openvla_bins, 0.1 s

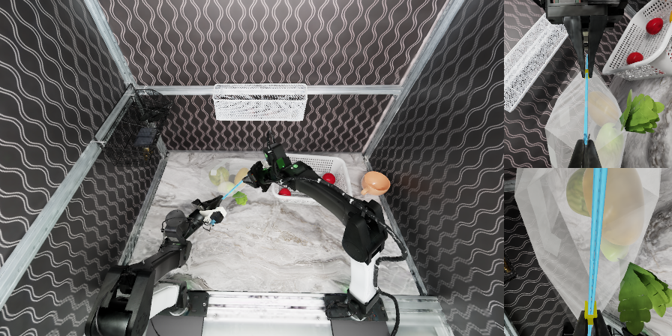R -25 47 822, -74 18 65, 49 80 34, 7. L -121 116 789, 67 -58 47, 47 81 34, 1. Camera 884, -1 -64 -77

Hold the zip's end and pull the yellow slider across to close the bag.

136 121 133 128 128 128 0 128 128 128 128 129 127 0
